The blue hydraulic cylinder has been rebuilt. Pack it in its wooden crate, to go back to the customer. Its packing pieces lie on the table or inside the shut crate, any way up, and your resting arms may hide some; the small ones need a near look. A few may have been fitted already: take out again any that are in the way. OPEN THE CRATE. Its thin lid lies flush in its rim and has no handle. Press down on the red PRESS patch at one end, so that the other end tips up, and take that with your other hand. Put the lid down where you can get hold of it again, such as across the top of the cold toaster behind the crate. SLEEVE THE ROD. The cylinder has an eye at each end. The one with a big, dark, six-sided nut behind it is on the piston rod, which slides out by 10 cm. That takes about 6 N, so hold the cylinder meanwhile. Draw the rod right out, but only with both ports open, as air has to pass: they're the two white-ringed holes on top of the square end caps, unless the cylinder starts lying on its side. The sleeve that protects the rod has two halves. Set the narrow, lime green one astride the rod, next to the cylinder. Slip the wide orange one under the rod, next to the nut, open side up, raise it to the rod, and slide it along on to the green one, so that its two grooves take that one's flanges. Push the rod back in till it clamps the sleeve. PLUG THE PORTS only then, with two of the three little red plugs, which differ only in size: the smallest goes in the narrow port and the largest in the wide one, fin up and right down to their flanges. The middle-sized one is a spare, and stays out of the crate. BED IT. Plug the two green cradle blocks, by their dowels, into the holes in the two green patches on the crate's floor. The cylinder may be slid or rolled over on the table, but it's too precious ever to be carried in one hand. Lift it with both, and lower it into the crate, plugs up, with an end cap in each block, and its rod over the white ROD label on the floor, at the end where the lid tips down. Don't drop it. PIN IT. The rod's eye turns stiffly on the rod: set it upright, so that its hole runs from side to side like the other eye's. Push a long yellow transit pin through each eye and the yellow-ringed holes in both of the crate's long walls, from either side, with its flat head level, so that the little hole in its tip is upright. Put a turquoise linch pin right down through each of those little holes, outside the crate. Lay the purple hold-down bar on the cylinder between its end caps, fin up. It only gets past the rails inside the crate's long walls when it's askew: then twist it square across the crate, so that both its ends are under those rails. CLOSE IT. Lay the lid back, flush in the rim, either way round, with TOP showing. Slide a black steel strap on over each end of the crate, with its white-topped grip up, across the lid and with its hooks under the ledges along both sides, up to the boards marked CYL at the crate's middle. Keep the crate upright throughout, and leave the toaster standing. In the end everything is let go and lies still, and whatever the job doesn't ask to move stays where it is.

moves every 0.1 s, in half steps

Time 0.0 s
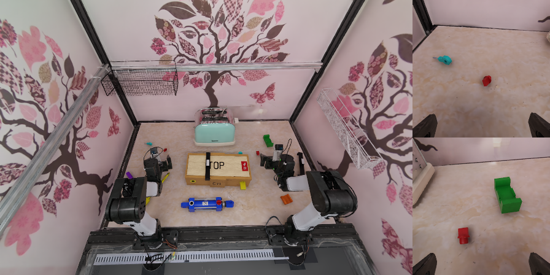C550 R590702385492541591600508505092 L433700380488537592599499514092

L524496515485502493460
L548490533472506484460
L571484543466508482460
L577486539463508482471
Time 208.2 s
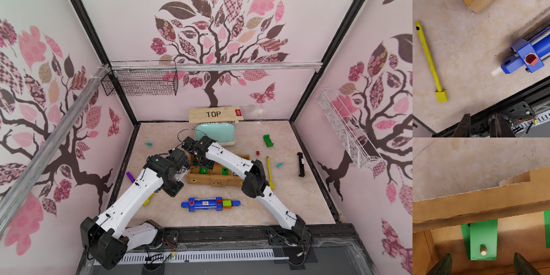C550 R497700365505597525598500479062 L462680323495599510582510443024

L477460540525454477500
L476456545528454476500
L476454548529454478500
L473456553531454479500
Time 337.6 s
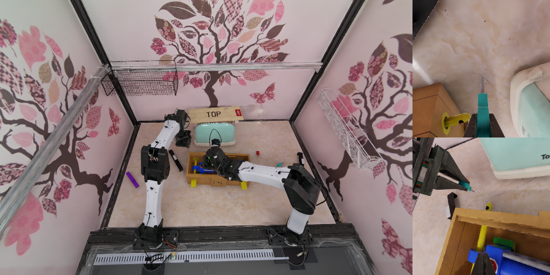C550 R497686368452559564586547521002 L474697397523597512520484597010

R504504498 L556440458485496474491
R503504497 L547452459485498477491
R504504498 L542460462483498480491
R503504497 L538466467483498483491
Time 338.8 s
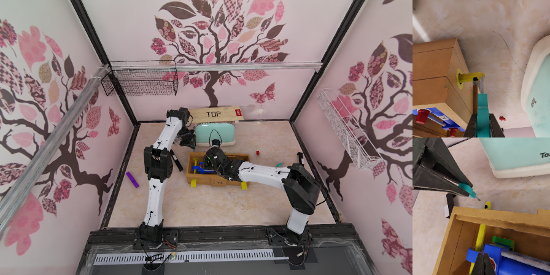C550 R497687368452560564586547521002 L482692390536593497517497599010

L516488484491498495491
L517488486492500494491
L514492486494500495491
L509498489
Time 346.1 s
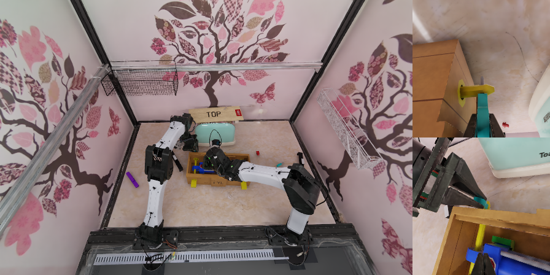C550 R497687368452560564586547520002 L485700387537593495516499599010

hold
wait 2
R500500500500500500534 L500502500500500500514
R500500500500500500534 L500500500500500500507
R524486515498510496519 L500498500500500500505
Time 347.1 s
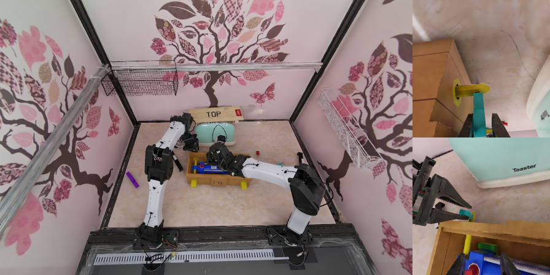C550 R505682372462562568589544510035 L486699388538592497516497599017

R571466533496528492500 L494488492
R585472535495532488500 L494486492
R571474531496528492500 L494486492
R573476528498528490500 L492486491
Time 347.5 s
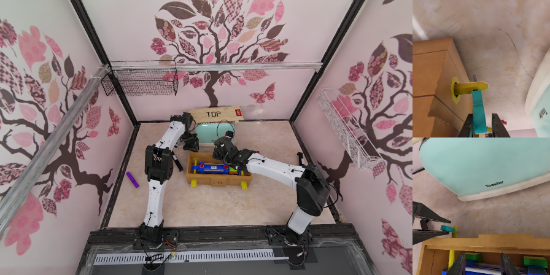C550 R516679376474566571592539497035 L486699389538592497516496599017

R579480524498530490500 L492486488
R593480526496534489500 L491484489
R574480523499528492500 L491486489
R576482522499528492500 L491478489
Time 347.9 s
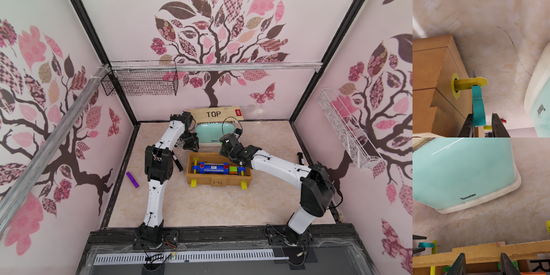C550 R527678379488568572593534484035 L486697389538592498516496599017

R580488517499530492500 L486476488495500503500
R594492519499534489500 L485470487493500502500
R575490516499528492500 L485480487492500504500
R578498510499528489500 L486490486492500504500
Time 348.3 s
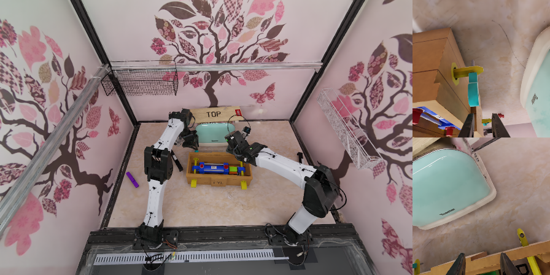C550 R539677382500568573591530472035 L486692389539592499515494599017

R583508507497530487500 L487502484491500505500
R599512507497534485500 L487508484489500504500
R583512504497528487500 L489508485491500505500
R585516498497528487500 L487508487492500504500
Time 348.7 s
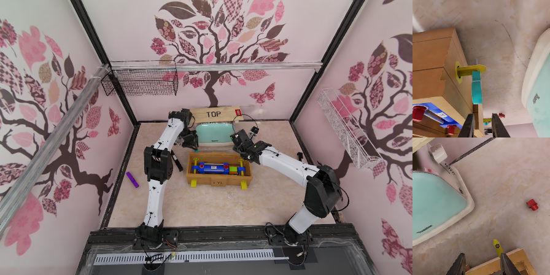C550 R550678383513568572588525460035 L486692388538592498515496599017

R588518495499530486500 L489508491493500502500
R602520494499534483500 L491508495
R581514497499528486500 L494506498
R579518496499528486500 L498506499
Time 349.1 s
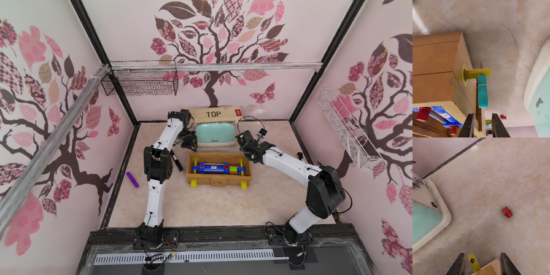C550 R562680383527567569583520448035 L484693387538592495515499599017

R582524493499530486500
R596534492499536483500
R576524493499528486500
R573526491500526484500
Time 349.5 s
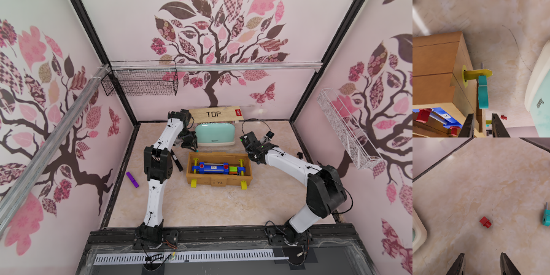C550 R573684382539566564576516437035 L484693387538592495515499599017

R576536488499526483500
R588546482497530482500
R570534491499526486500
R564536489500524487500
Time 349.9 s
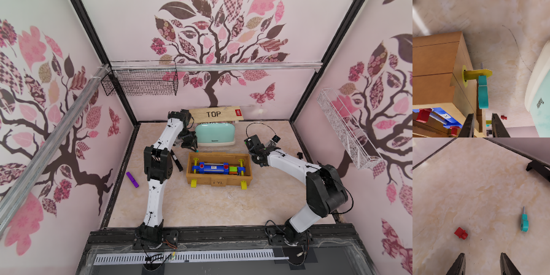C550 R583689380550564558569511429035 L484693387538592495515499599017

R564546486500524484500
R573560478497526482500
R564552483497522485500
R553544484499518486500
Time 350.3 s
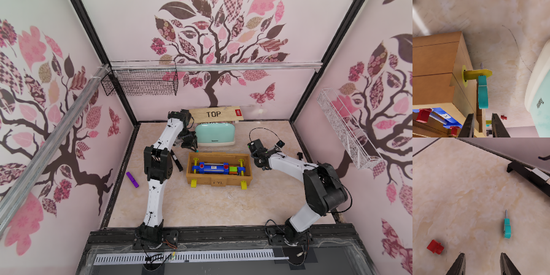C550 R591695377559561553563507423035 L484693387538592495515499599017

R543538486497516487500
R538538485497514487500
R537536487496512489500
R533534486496510489500
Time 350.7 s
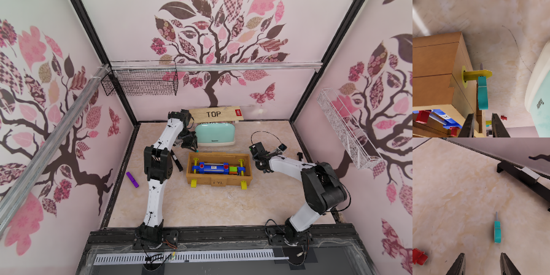C550 R596699374563559550559505419035 L484693387538592495515499599017

R530530489495510491500
R526526491495510491500
R525526489495508491500
R526528488493508489500
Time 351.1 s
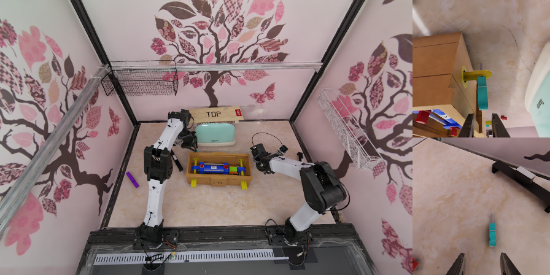C550 R598701374565558549557505418035 L484693387538592495515499599017

R527528486492508491500
R523524491492508491500
R518520491494506492500
R515518492494506492500
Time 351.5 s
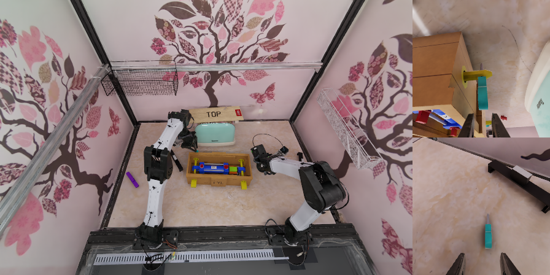C550 R600703373566558548556504417035 L484693387538592495515499599017

R514516493494504492500
R514516493494504492500
R514518493494504492500
R512516492494504495500
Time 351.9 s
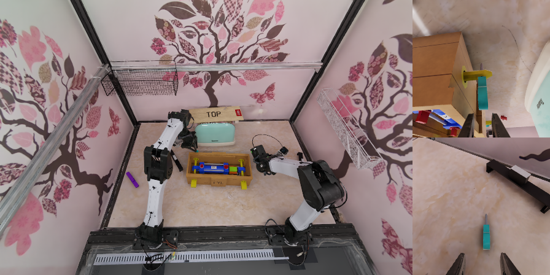C550 R600704373568557546555501417035 L484693387538592495515499599017

R508508494495504496500
R505500497
hold
hold
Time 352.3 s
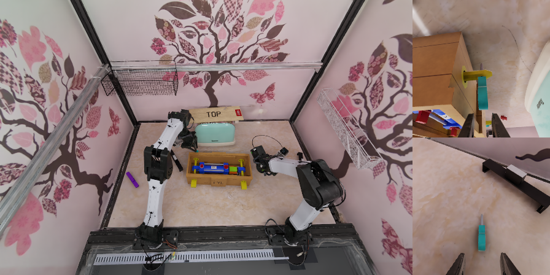C550 R601705372569557544554500416035 L484693387538592495515499599017

hold
hold
hold
R497498503
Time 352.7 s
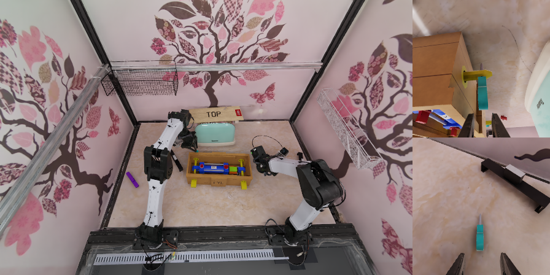C550 R602705371570557544554499416035 L484693387538592495515499599017

R496498505
R496498505
R497498503
hold
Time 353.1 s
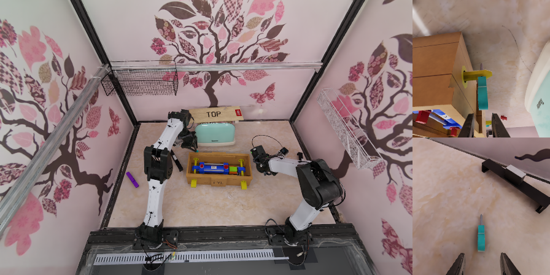C550 R601705372570557544554499416035 L484693387538592495515499599017

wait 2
R506520508
R514538514500498500500
R516542516
R518544510
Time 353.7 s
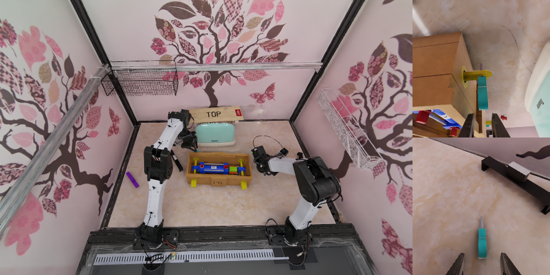C550 R603708374570556543553499415035 L484693387538592495515499599017

R514538509
R511536509
R509534508500496503500
R506530505
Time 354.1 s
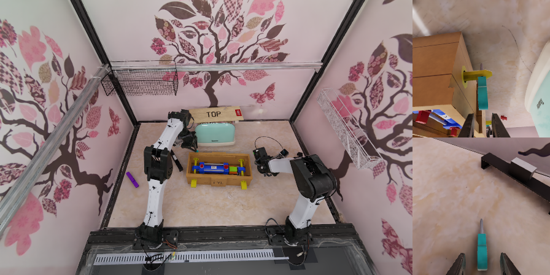C550 R606713375571555544553499415035 L484693387538592495515499599017

R505528504
R503528503
R503530503
R503530503
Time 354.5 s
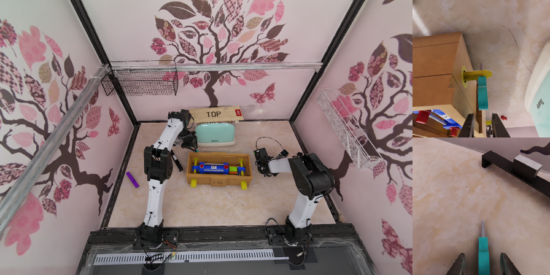C550 R607715376571555544552500415035 L484693387538592495515499599017

R501526498
R498520499497496503500
R497516495497496503500
R497516495496496505500
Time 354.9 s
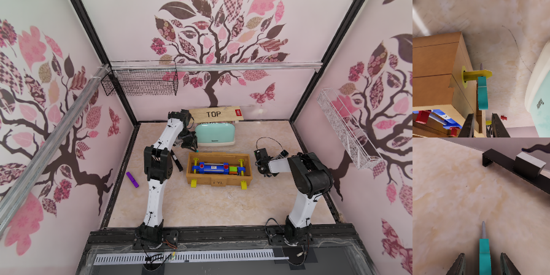C550 R607716377571555544552501415035 L484693387538592495515499599017

R497514495496496505500
R497516495496496505500
R498512496
R500508497
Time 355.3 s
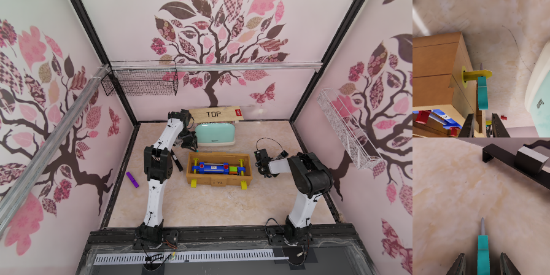C550 R607717376570556544554500416035 L484693387538592495515499599017

R500504500
hold
hold
hold
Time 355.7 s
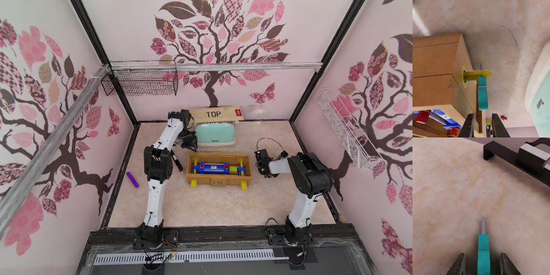C550 R607718376569557545554500416035 L484693387538592495515499599017

hold
R501500498501502498465
R501500498501502498465
R500500500500500500484
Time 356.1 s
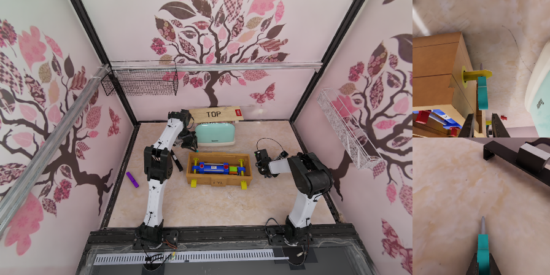C550 R607718376569557545554500416009 L484693387538592495515499599017

R501500498500500500492
R500500500500500500492
R500500500501500498492
R500484497499502502492 L520490498510514503500
R500470494 L539482497520526507500
R484448507494500513492 L555474494530538507500
